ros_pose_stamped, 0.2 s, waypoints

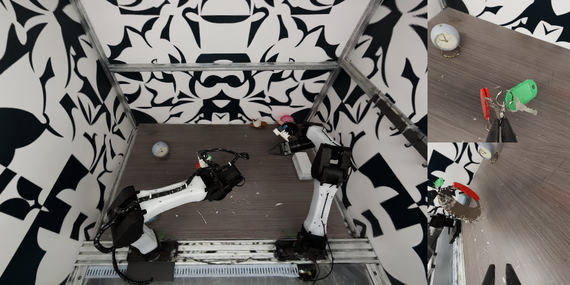R 408 -231 152, -1 92 -40, 57 -32 -76, 12. L 285 90 211, 81 26 -52, 37 -92 11, 1. Camera -116 62 885, 62 -1 -78, -1 -100 1
right_pose: {position: {x: 0.4080, y: -0.2305, z: 0.1522}, orientation: {x: -0.797, y: -0.251, z: -0.158, w: 0.526}}
right_gripper: {position: 0.0120}
left_pose: {position: {x: 0.2847, y: 0.0900, z: 0.2109}, orientation: {x: -0.851, y: -0.191, z: -0.487, w: 0.042}}
left_gripper: {position: 0.0011}

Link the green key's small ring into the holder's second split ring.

right_pose: {position: {x: 0.4079, y: -0.2301, z: 0.1511}, orientation: {x: -0.797, y: -0.249, z: -0.159, w: 0.527}}
right_gripper: {position: 0.0118}
left_pose: {position: {x: 0.2813, y: 0.1023, z: 0.2038}, orientation: {x: -0.851, y: -0.163, z: -0.488, w: 0.102}}
left_gripper: {position: 0.0000}
